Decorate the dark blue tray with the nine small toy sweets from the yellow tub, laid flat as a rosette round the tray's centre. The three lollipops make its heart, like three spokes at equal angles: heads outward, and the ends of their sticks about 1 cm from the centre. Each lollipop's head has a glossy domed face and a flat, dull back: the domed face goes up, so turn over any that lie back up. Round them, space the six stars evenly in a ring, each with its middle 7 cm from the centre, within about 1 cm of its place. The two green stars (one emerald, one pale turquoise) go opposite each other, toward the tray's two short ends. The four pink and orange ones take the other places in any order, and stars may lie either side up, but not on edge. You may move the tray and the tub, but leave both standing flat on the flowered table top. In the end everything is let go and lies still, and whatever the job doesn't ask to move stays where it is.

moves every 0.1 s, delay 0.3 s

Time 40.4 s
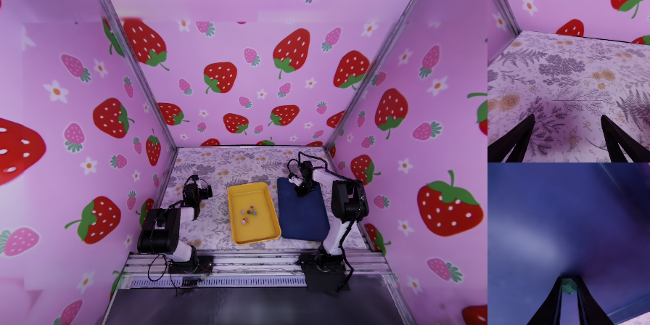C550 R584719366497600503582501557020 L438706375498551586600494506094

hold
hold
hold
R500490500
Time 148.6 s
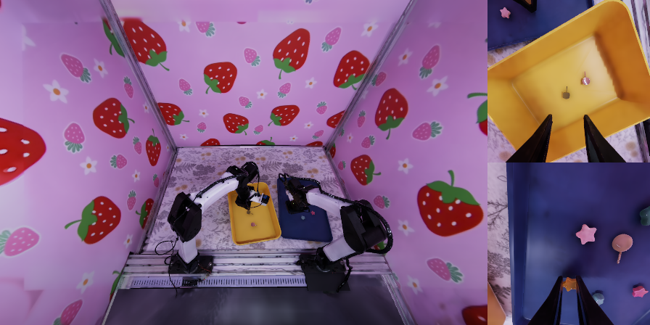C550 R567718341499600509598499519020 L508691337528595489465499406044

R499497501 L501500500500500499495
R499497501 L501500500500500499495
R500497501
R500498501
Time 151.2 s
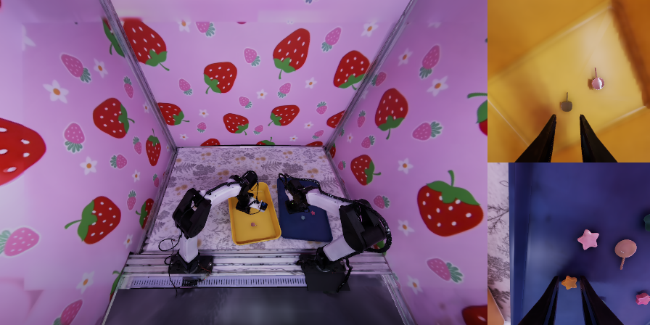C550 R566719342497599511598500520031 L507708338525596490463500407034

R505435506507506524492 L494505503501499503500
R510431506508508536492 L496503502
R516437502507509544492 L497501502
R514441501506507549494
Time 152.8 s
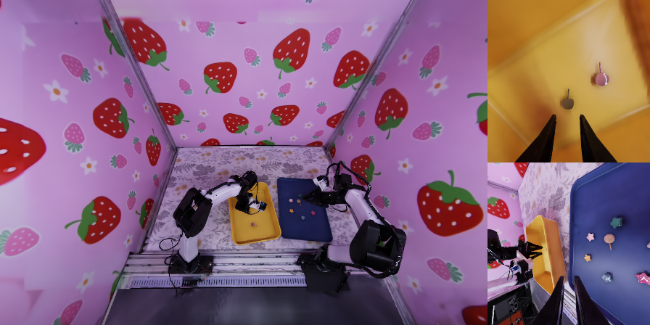C550 R576687345433568529571571498016 L505710340522597491463500407034

hold
hold
hold
L500508499
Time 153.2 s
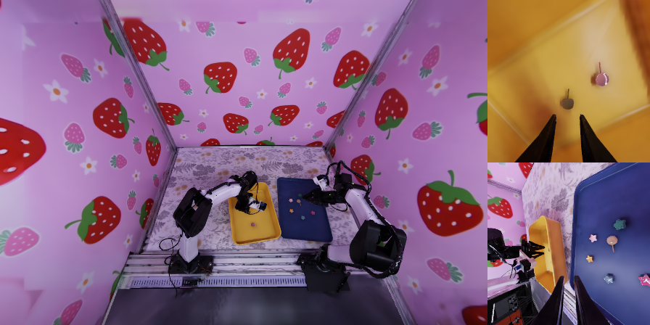C550 R576686346432567529570571500016 L505710340522597491463499407033

L500517499
L501521498
L504521500
L506517501
L507512501
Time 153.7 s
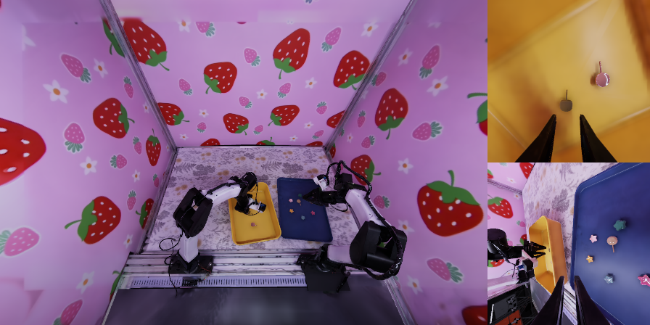C550 R576685345432567530570571500016 L505713339521597491463499407033

L506508501
L505506500
L504505500
L503504498
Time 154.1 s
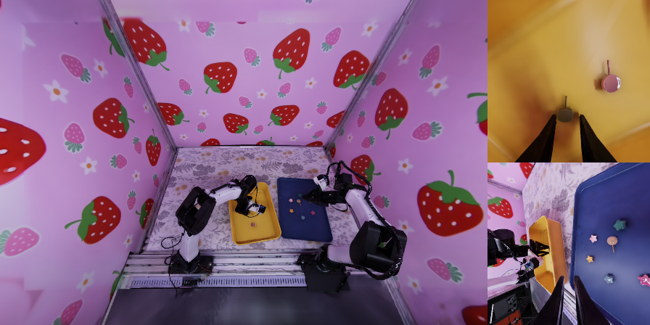C550 R576685345432567530570571500016 L505718339521597491463499407033

L502504498
L502504497
L502504497
L502504497
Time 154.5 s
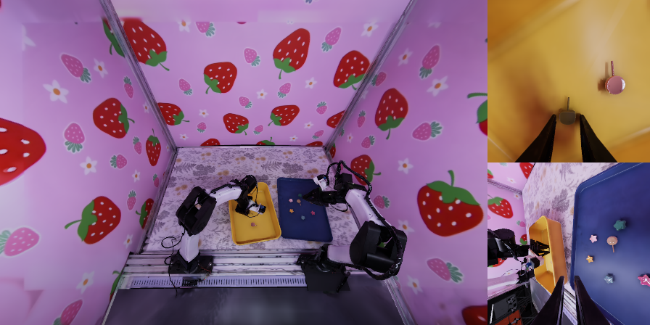C550 R576685345432567530570571500016 L505718339522597492463500407033

L502504498
L502504498
L501504498
L501504498
L501504498
L501503498
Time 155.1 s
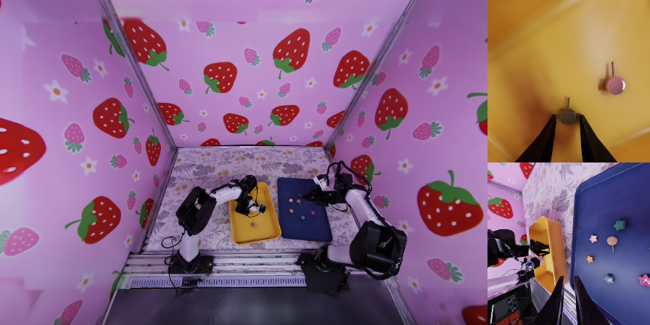C550 R576685346432567530570571500016 L506718339522597492464500407033

L501503498
L501504498
L501504498
L501503498
L502499498
L502494498
L503493497
L504493498
L503495499
L501497500
L501499500
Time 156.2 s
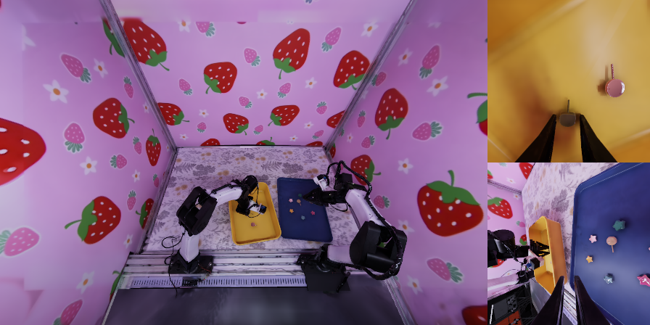C550 R576685346432567530570571500016 L506718339522597492464500407033

L501500500
L501501500
L500502500
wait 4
L500502499499500500495
L500502499499500500495
L499502499499500500494
L499502498498500501494
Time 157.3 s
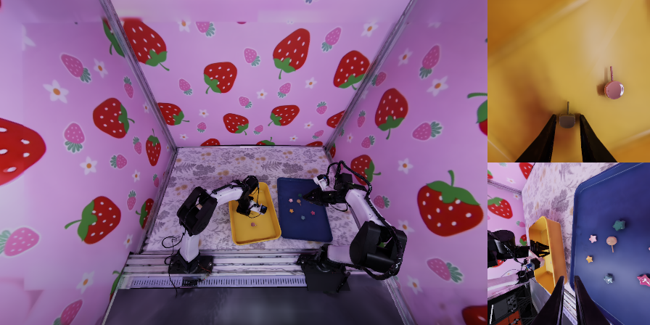C550 R576685346432567530570571500016 L507718339522597492464500407032

L499502498
L498501498
L498501498
L498501498
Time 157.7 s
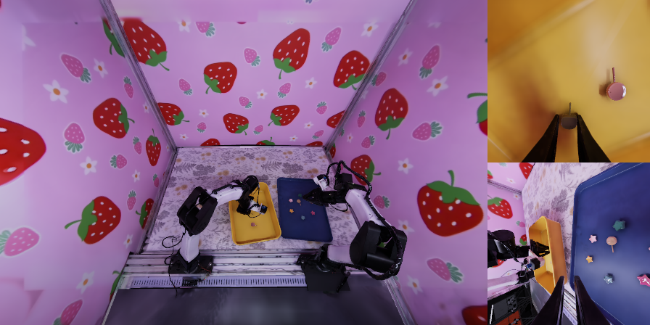C550 R576685346432567530570571500016 L507718339523597492464501407025

L498502498
L498502498499500501495
L498501498499500501495
L497501497499500501494
L497501497499500501494
L497502497499500501495
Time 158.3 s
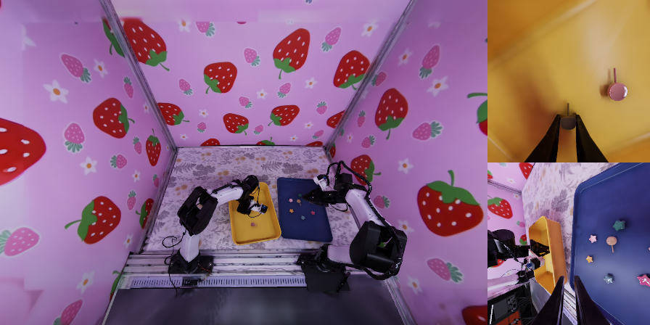C550 R576685346432567530570571500016 L508718340523597492464501407021

L497502497499500501495
L497502497499500501507
L497501497
L497501497
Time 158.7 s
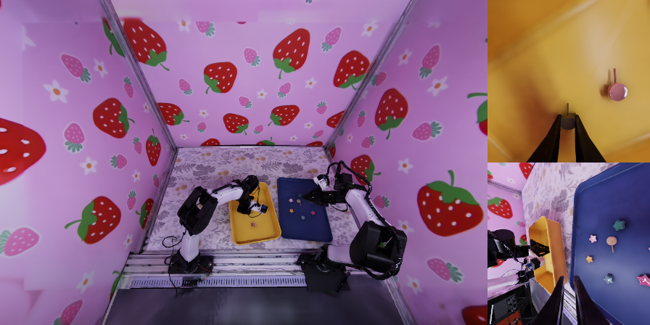C550 R576685346432567530570571500016 L508718340523597492464501407019

L497501497
L497501497
L497501497
L497502497
L497501497
L497501497
L497501497
L497501497
L497502497
L497502497
L497496497
L497490497
L497480497
L497470497
L498465499
L503462504
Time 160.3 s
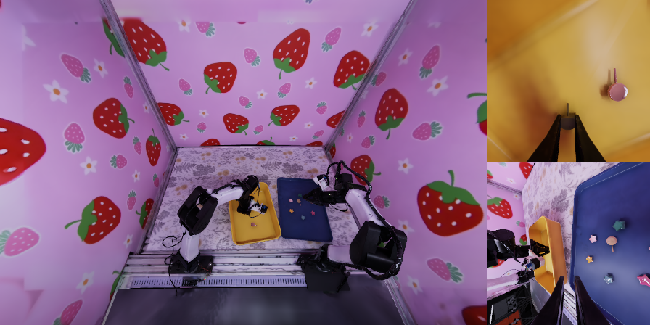C550 R576685346432567530570571500016 L508718339523597492464500407019

L507461509504500496500
L508462509505500495500
L508461510506500494500
L508462510506500494500
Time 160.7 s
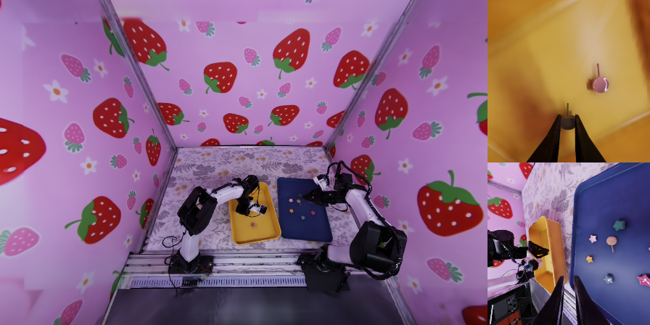C550 R576685346432567530570571500016 L505715336517597486464493407019

L508460510507500494500
L509458511507500493500
L509458511508500493500
L509458511508500493500
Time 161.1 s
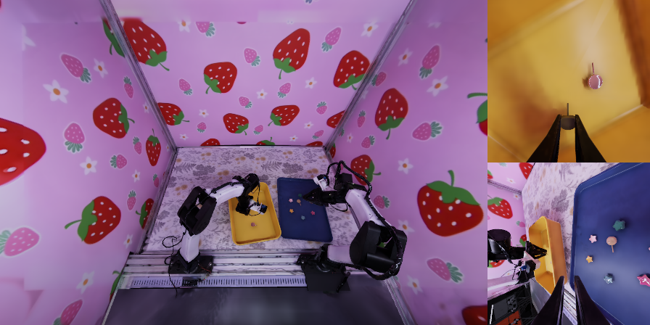C550 R576685346432567530570571500016 L505713336516597484464491407019

L509458511508500493500
L509457511508500493500
L508457511508495489500
L508457511507489485500
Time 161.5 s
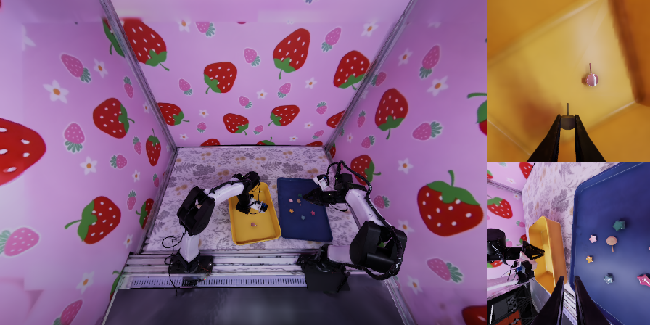C550 R576685346432567530570571500016 L505709337516597484464491407019

L509457512506479477500
L510460513504471471500
L511461517501462465500
L517459521499458461500
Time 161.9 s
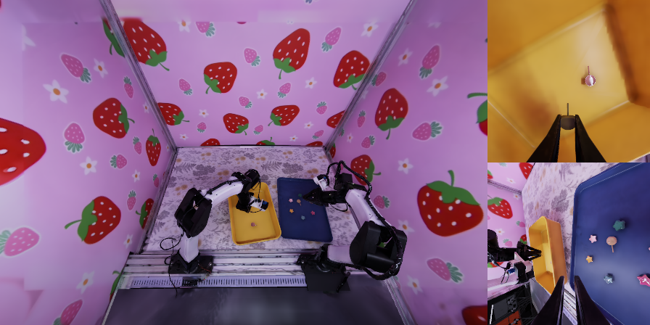C550 R576685346432567530570571500016 L506704336520597486468493406019

R490499502500500506500 L522456524495455457500
R479497505500500513500 L524453527492454454500
R459494509500499521500 L524450528487454452500
R444489514500500527500 L524447530483455450500
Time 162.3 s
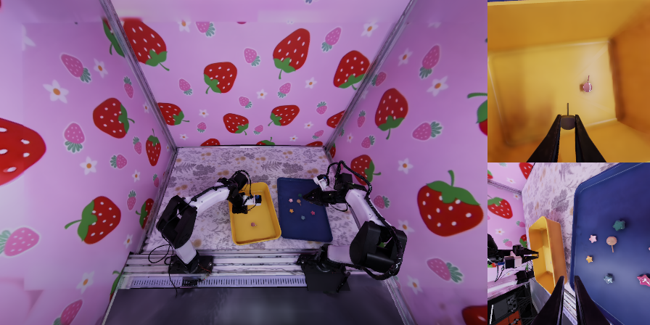C550 R576685346432567530570571500016 L504703335544589491503489401019

R435485519501500531500 L523443531479458449500
R434480524502502534500 L522439532477461448500
R435475529504503535500 L520436533474466449500
R435470531505504536500 L518433533474470449500
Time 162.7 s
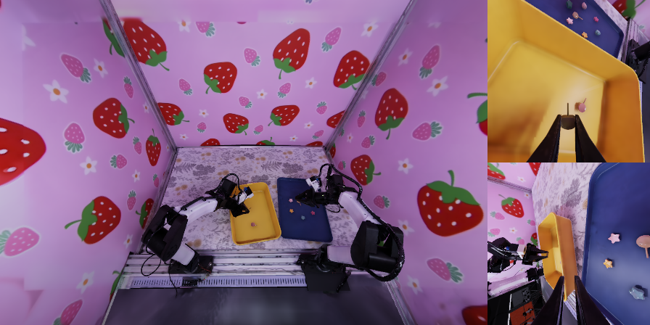C550 R564687346422556526558581498016 L506702335572569503542460419019

R500500500500500500500 L500500500500500500500
R500500500500500500500 L500500500500500500500
R504500497 L501496504497495497500
R496497501 L500497504497495497500
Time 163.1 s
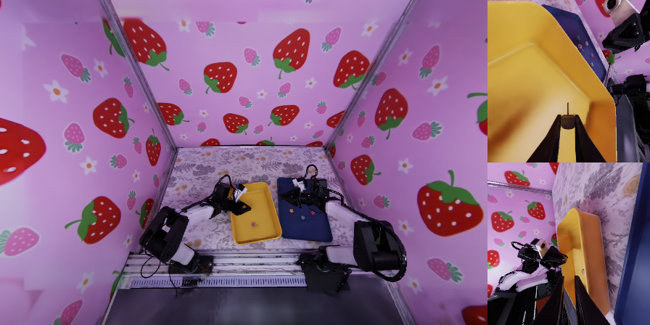C550 R547687349411537526536593495016 L508701337583555510548438438019

R497498501 L499499503499497499500
R499498502 L498500502
R499498502 L498500502
R499498502 L498500502
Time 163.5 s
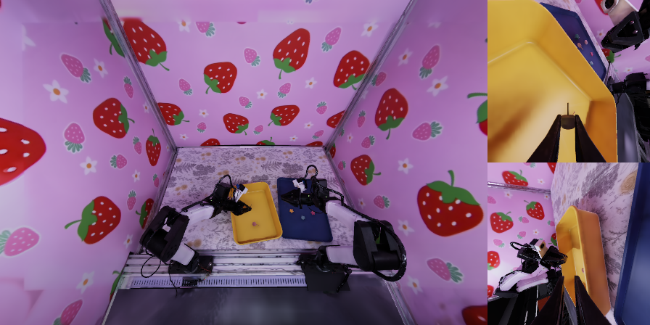C550 R548688348411538526537592493016 L508701337584554510548437439019

R499498501 L498500502
L498500502
L498500502
R501501499 L498500502
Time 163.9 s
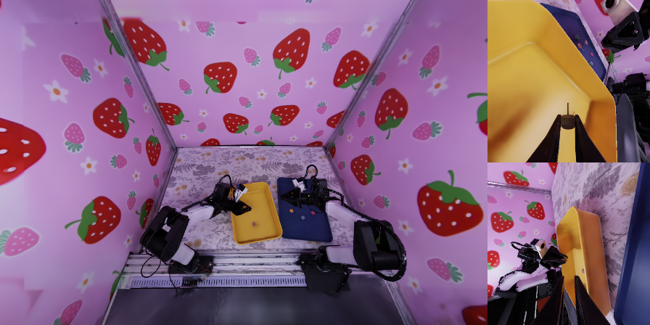C550 R548687348411538526537593494016 L508701338584554510548437439019

L498500502
L498500502
L498500502
L498500502
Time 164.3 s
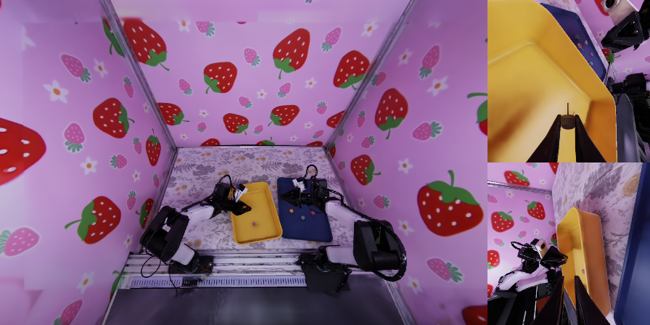C550 R548687348411537526537593494016 L508701338584554510548437439019

L498500502
L498500502
L498500502
L498500502
L498500502
L498500502
L498500502
L498500502
L498500502
L498500502
L498500502
L498500501
L499500500500499500500
L500500500
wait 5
L498496500
L497491500
L496482500
L495473500
L496460503
L500448507504500498500
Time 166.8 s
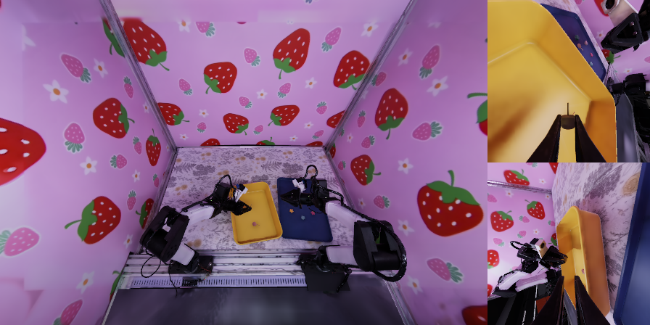C550 R548688348411537526537593495016 L508701337584554510548436440019

L504441513507500496500
L507440516509500495500
L507448516505496490500
L507454517501492485500
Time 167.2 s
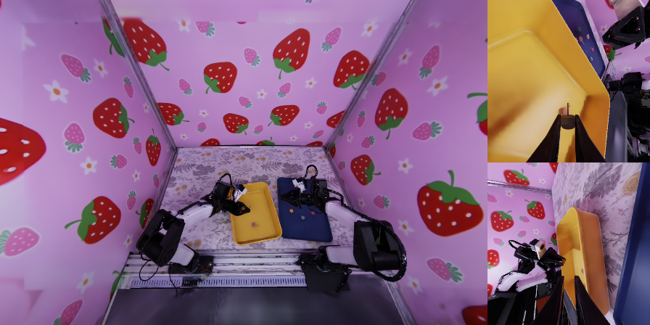C550 R548687348411537526537593495016 L507698335581558505551434445019

R493496504500501505500 L508457519497487479500
R486493507500501509500 L509456524495484474500
R473487514502502515500 L509456527493482470500
R461481521503502519500 L511452531493482467500
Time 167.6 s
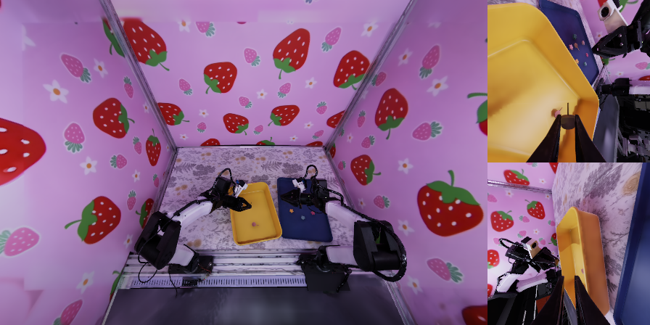C550 R548687348411537526537593494016 L508691336583556505551429451019

R454478525504502521500 L512453533492483465500
R451473527505504523500 L512456533491484465500
R460473525507506522500 L510455530492486465500
R469474520508508522500 L508452528494488465500
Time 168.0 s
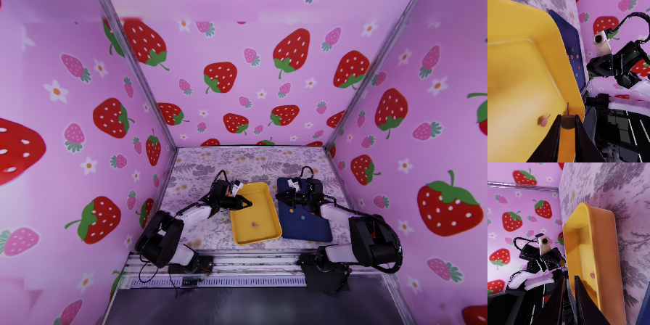C550 R539687349407527524526596493016 L510691339590541512543413476019

R482476516507508516500 L506448524498491468500
R489478513507508512500 L504447521502493472500
R496481511506507507500 L501447517508495478500
R499488510504506505500 L500450513512496484500
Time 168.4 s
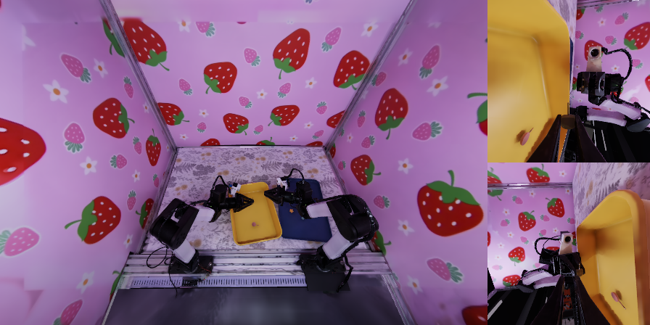C550 R526685353403510523509599493016 L513694344595524518523403505019

R500495509501505503500 L498456510513497488500
R500497508501505502500 L498462509513497491500
R500499508500504502500 L498465509513497492500
R500499508501504502500 L498467509513498493500
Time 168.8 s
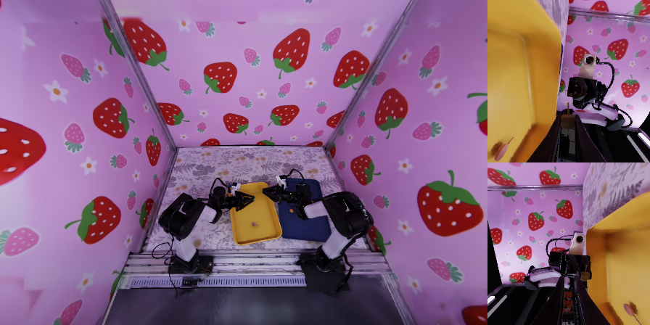C550 R524680354403503526502600498016 L514690347597512522509401513019

R499500506500504501500 L498470509512498494500
R499500504 L498474508511498495500
R499498503 L500478505509499496500
R500498502 L501485504506499498500
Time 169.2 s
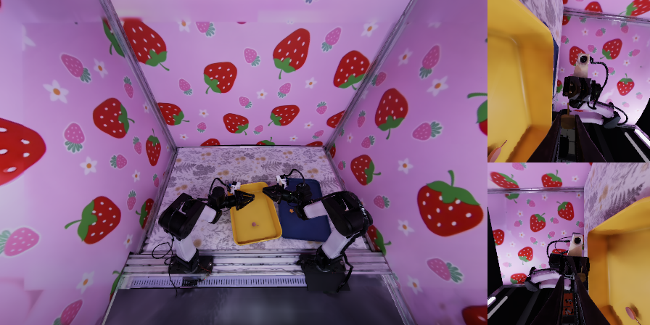C550 R524680355404502528501600498016 L514687348597508523505401510019

R500499501 L501493503
hold
L500503501
L500504500
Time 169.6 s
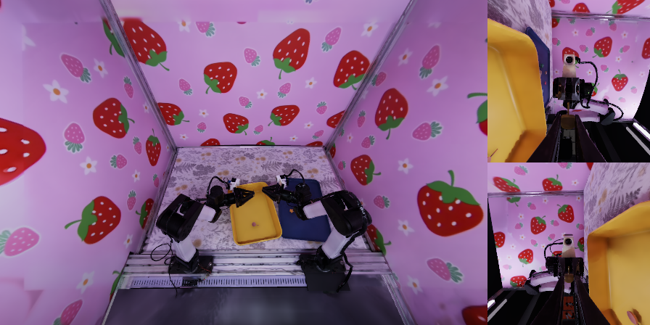C550 R524680356405501530501600498016 L513681349597501524501400501019

L500504500
L500504500
L500504500
L500503500
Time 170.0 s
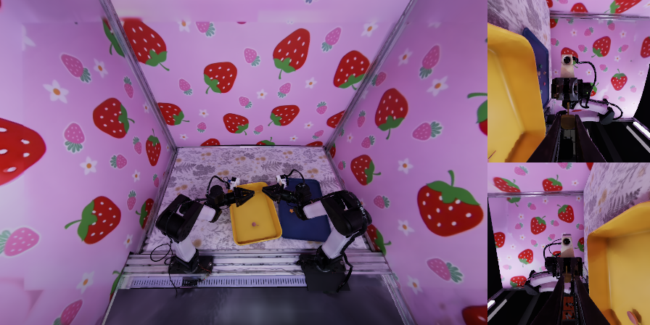C550 R524680356405501530501600498016 L513680349597501524501400500019

L500503500
L500502500
hold
hold
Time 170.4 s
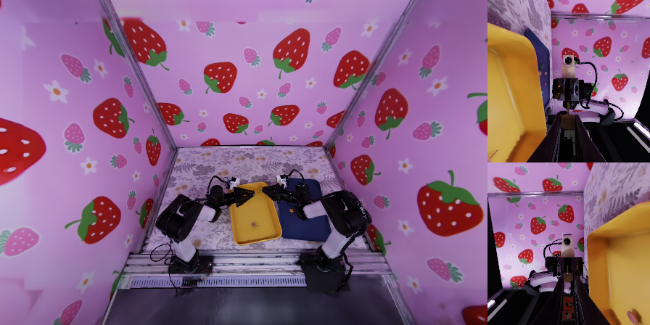C550 R524680356405501530501600498016 L513681349597502524502400501019

hold
R494499498
R488498498
R477498498499500500500
R471499500498502500500
R474501502498503500500
R480505505497504499500
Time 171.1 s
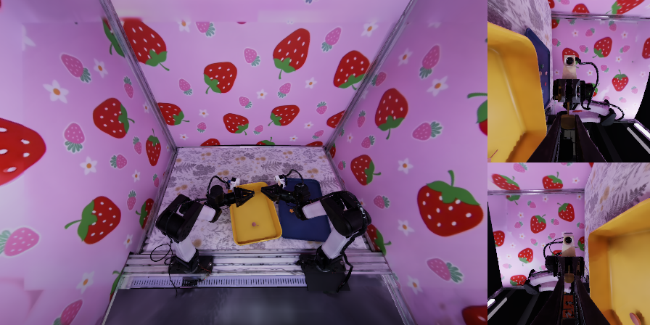C550 R521679355404501529501600499016 L513681349597502524502400501019

R489509507496505499500
R493510507495504498500
R496511504495503498500
R498512503495502498500
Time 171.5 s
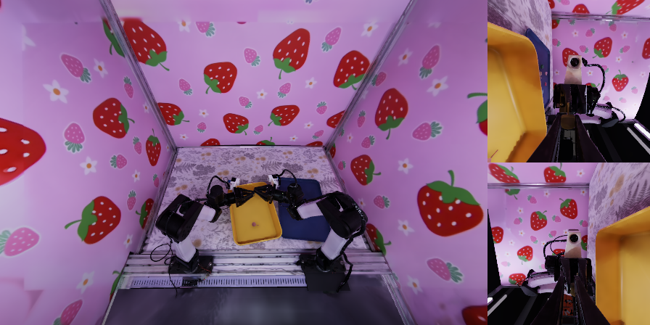C550 R513677354404499528499600501016 L513681349597502525502400501019

R499512503495502498500
R500512502496501498500
R500512502496501498500
R500512502496501498500
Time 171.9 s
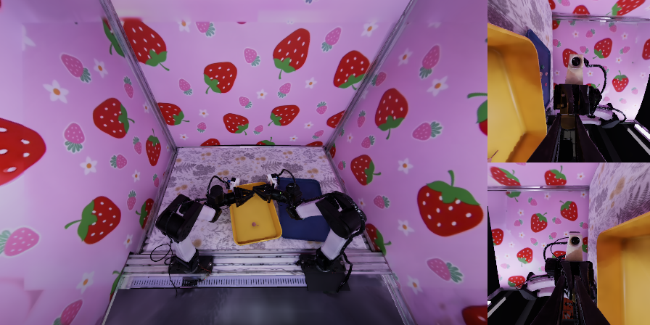C550 R511676354404499529499600501016 L513681350597502525502400502019

R500511502496501498500
R500510501496501499500 L501498499
R500508501497501499500 L501497499
R500507501497501499500 L501496498
R500505500 L500495498
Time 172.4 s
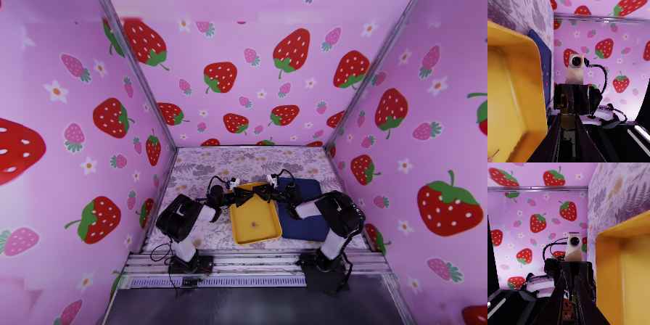C550 R511677355404500530500600500015 L513682350597503525503400503019

R500505500 L500495498
R501505500 L500495498
R501505499 L501495498
R501505499 L500495499
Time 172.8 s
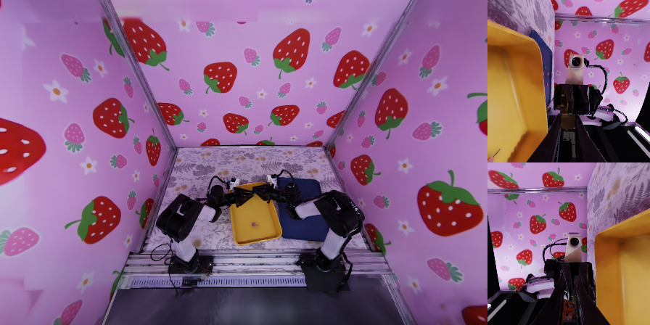C550 R511678355405500530500600498015 L513682350597504526503400504019

R501505499 L500495499
R501505499 L500495499
R501504499 L500495498
R501504499 L500495499
R501504499 L500495499
R501503499 L500496499
R501503499 L500496499
R501503499 L500496499
R501503500 L501496499
R501503500 L501496499
R501503500 L500496500
R501502500 L500496500
R500502500 L500496500
R500502500 L501496499
R500502500 L500496500
R500502500 L500496500
R500499500 L500496500
R500495500 L501496499
R502495500 L500497500
R504495500 L500498500
R508498500
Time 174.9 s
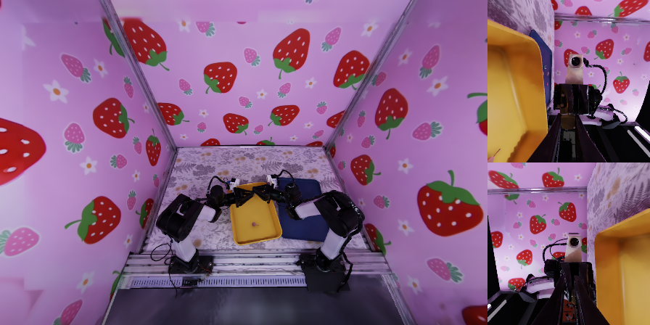C550 R511678355405500530500600498015 L513682350597503525503400503019

R512499499
R515502500500500499509 L499501502
R515504500500499500509 L499501503
R508499499503498501505 L499506504497498501500
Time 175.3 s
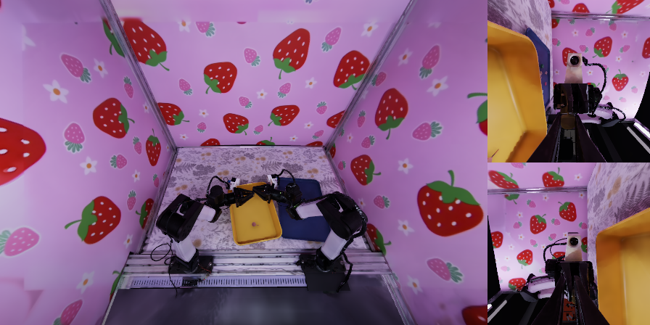C550 R512677355405501530500600498015 L513681349597502524502400501019

R500481500511496505500 L500522505490498504500
R497471501514496507500 L500530505487498506500
R497467501515497508500 L501530504487498506500
R497465502516497508500 L500526503488499506500
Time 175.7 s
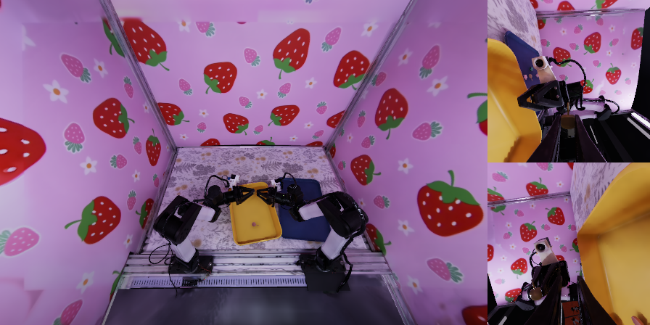C550 R517687355406512533507598484023 L513673348597494523496401490019

R497464502516497508500 L500522503490499505500
R497462503517497508500 L499516502492499503500
R497462503517497508500 L500510501495499502500
R497463503516497508500 L500505500497499501500
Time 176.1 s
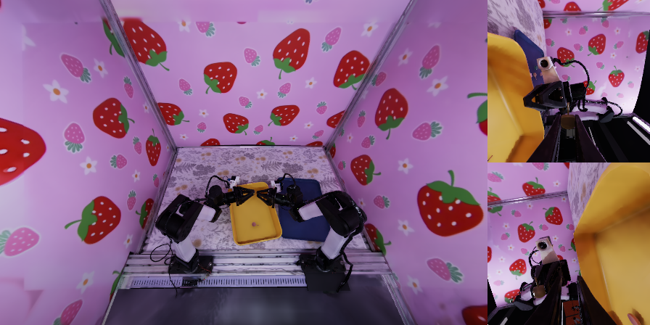C550 R517689354406513532508598482023 L513678349597498524499400496019

R496465503515498508500
R497469503514499507500
R498475502511500505500
R499483501508500504500 L499498499
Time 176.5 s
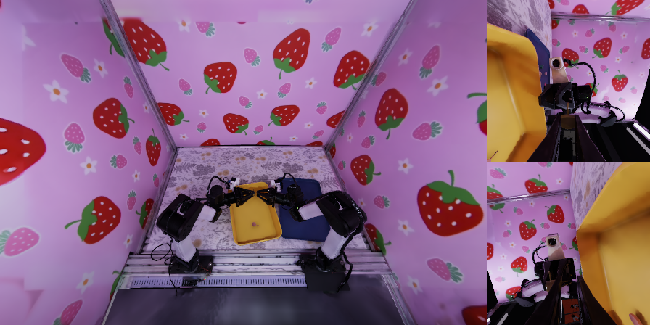C550 R517687354405510531506599486023 L513681350597502525502400502019

R500488501505500502500 L499499499
R500492501503500501500 L500499498
R500496500 L500499498
L500498499
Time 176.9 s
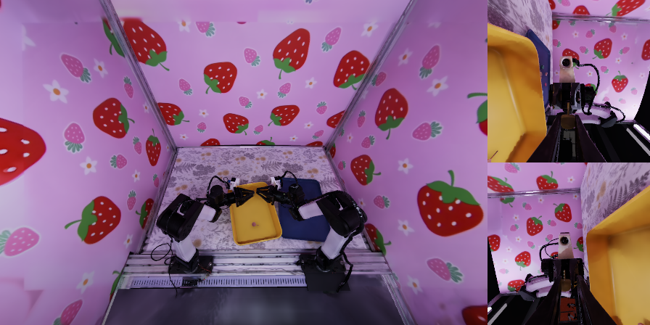C550 R516681355405503530502600495023 L513681350597502525502400502019

R500502500 L500497500
R500503500 L500497500
R500503500 L500497500
R500503500 L500497500
